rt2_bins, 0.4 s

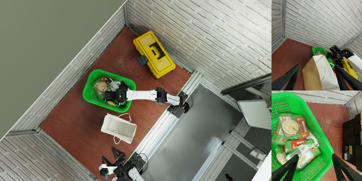R 427 -94 177, 47 -36 -81, -21 -93 29, 82. L 185 258 393, 95 -23 -21, -11 -87 47, 88. Camera 171 26 1443, 11 -14 -98, -78 -62 0

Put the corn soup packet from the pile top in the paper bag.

0 112 123 115 144 169 163 34 128 128 128 128 128 128 0
